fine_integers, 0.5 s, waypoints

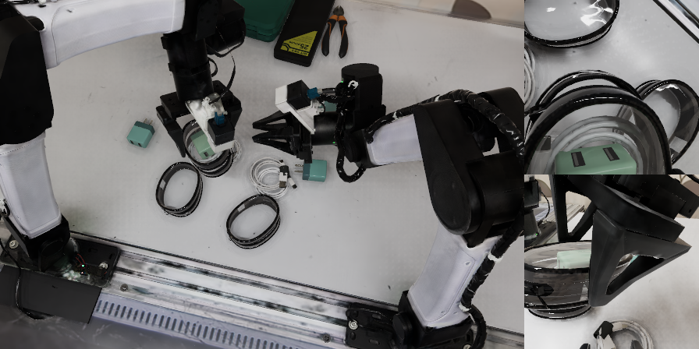R 267 3 104, -18 97 -16, 98 18 -1, 20. L 224 90 110, -42 -16 -89, -63 77 15, 77. Camera -85 -81 698, 42 10 -90, 22 -98 0
26666,338,10377,-11791,-14095,-9975,1965,22448,9029,10983,9427,-25076,92,7727

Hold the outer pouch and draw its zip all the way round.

24890,87,10916,-11198,-14106,-9546,1910,24102,9172,10516,9681,-25684,481,6664
